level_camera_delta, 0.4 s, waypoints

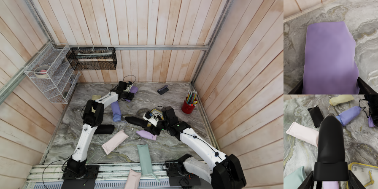R 36 727 348, -75 60 28, 37 2 93, 52. L -108 864 709, 30 75 59, 89 -1 -45, 79. Camera 880, 0 77 64, 100 0 0

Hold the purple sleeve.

R500500500500500500459 L501499500500500500495
